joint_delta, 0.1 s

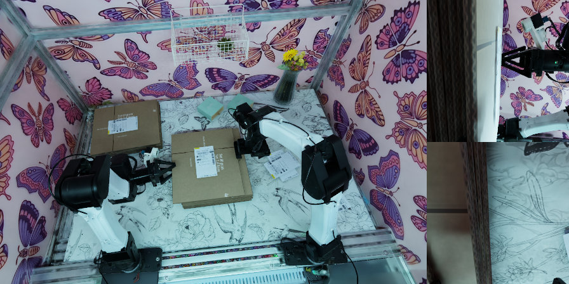R joints 28 115 92 -66 -2 23, 338 -122 83, -1 4 -100, 8 -100 -4, 80. L joints 7 112 25 60 81 -64, 301 169 89, 26 -96 -7, 3 -7 100, 48. Camera -82 12 876, 53 0 -85, -4 -100 -3

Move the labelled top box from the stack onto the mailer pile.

R499497502497498499501 L500500500500500500501
